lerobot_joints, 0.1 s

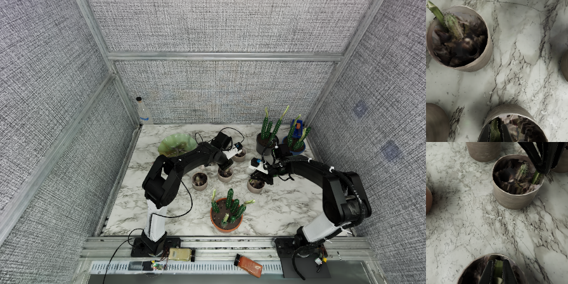R joints 10 93 53 -32 -45 -63, 295 -134 90, 9 72 -68, 99 -15 -3, 9. L joints -37 114 85 -30 10 21, 375 -14 93, 29 -44 -85, -87 -50 -4, 10. Camera -134 70 876, 64 0 -77, 0 -100 1
{"right_j1.pos": 10.2, "right_j2.pos": 93.4, "right_j3.pos": 53.3, "right_j4.pos": -32.3, "right_j5.pos": -45.0, "right_j6.pos": -63.3, "right_grip.pos": 10, "left_j1.pos": -37.4, "left_j2.pos": 113.9, "left_j3.pos": 84.5, "left_j4.pos": -29.9, "left_j5.pos": 9.6, "left_j6.pos": 21.3, "left_grip.pos": 11}

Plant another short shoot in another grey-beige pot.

{"right_j1.pos": 10.3, "right_j2.pos": 93.7, "right_j3.pos": 53.4, "right_j4.pos": -32.7, "right_j5.pos": -44.7, "right_j6.pos": -63.1, "right_grip.pos": 7, "left_j1.pos": -37.5, "left_j2.pos": 114.0, "left_j3.pos": 84.0, "left_j4.pos": -29.6, "left_j5.pos": 9.4, "left_j6.pos": 21.4, "left_grip.pos": 7}
